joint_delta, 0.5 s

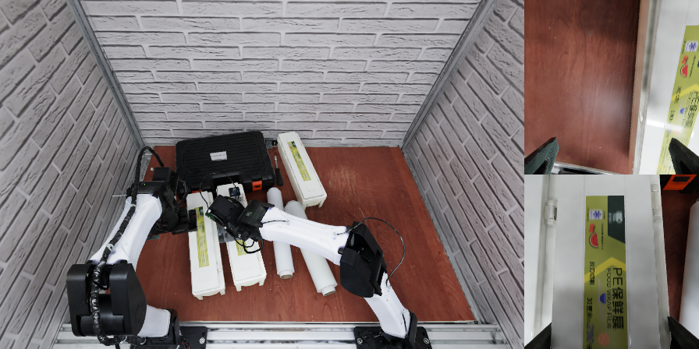R joints 62 127 112 -53 21 44, 293 127 115, 47 15 -87, 25 -97 -3, 87. L joints 2 83 66 -66 -2 -12, 269 316 129, 11 4 -99, 23 -97 -2, 97. Camera -111 63 885, 62 -1 -78, 0 -100 1

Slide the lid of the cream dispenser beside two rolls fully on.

R500508469544539507489 L501500507475513506501
